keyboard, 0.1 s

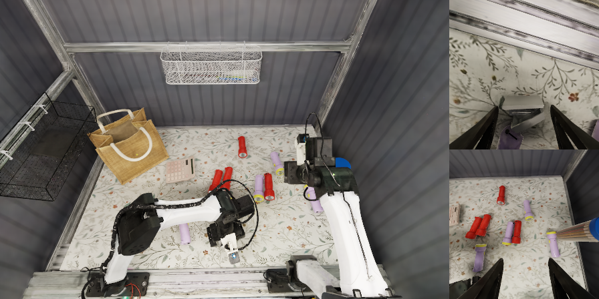R 232 607 407, -1 78 63, 100 0 1, 62. L -3 847 253, 4 98 -17, -96 -1 -28, 77. Camera 872, -1 77 64, 100 1 0

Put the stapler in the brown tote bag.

L> f1
